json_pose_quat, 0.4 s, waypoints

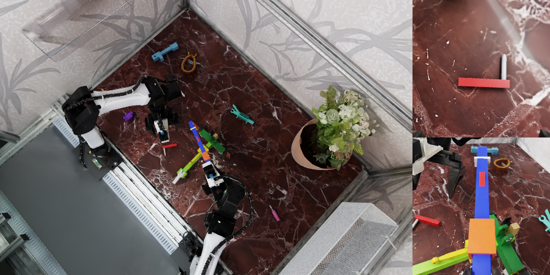R 265 -84 188, 37 84 -40, 93 -35 12, 14. L 243 150 78, -27 -46 -85, -86 51 0, 86. Camera 179 -152 1166, 15 15 -98, 71 -70 0
{"right": {"position": [0.265, -0.084, 0.188], "rotation": [0.267, -0.669, -0.504, -0.477], "gripper": 0.014}, "left": {"position": [0.243, 0.150, 0.078], "rotation": [0.238, 0.477, -0.834, 0.139], "gripper": 0.086}}

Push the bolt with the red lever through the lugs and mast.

{"right": {"gripper": 0.000}, "left": {"position": [0.233, 0.146, 0.063], "rotation": [0.224, 0.480, -0.838, 0.129], "gripper": 0.087}}
